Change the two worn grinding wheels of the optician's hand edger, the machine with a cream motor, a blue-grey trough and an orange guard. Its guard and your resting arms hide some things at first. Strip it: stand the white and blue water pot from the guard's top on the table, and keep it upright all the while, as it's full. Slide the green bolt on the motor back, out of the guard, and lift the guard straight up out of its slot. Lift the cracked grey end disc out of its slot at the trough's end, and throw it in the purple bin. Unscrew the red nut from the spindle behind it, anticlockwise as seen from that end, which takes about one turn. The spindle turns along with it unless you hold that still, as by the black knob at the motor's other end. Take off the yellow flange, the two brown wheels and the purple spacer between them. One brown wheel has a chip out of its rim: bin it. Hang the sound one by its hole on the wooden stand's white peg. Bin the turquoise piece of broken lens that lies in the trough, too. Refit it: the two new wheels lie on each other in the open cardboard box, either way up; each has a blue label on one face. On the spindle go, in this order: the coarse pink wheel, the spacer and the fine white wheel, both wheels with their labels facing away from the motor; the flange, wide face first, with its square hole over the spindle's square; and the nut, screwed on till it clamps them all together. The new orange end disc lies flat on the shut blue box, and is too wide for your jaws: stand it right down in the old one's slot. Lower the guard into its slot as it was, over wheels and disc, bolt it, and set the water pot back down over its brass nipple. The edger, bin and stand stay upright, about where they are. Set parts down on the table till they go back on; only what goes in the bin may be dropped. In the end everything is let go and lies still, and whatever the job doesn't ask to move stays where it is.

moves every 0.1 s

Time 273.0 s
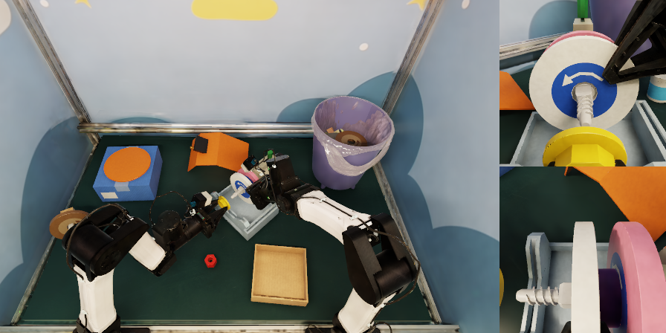C550 R503683386445564553570502571012 L483688376572505569570500428033

R504500501
R504500500
R504500501
R504500500
R504500501
R504500501
R504499501
R503500500
R503499500
R499500498
R496500496
R496500496500501499514
R496500496500501499512
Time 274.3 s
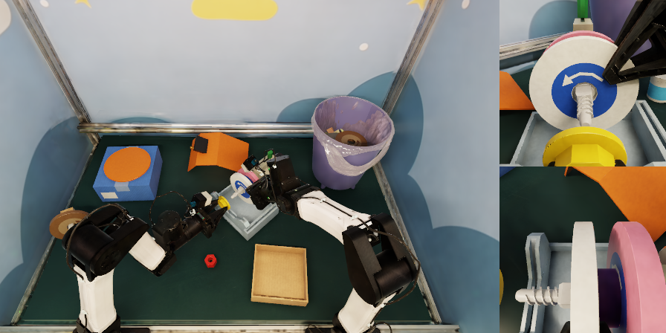C550 R504683387445564554571501570018 L483688376572505569570500428033

R496500496500501499510
R493501493
R493501493
R493501493
R501493487
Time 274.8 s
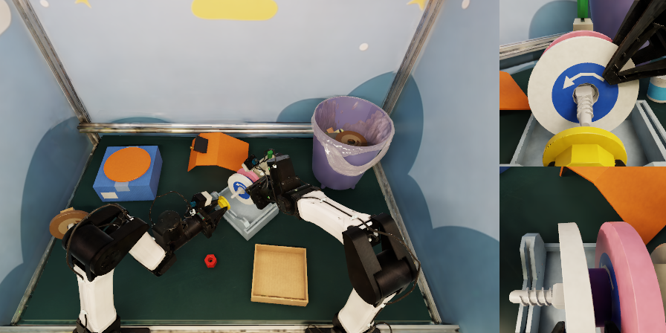C550 R504683387446564555572500570023 L483688376572505569570500428033

R508486482
R514481478500499499500
R517478477501498499500
R517485482506494496505
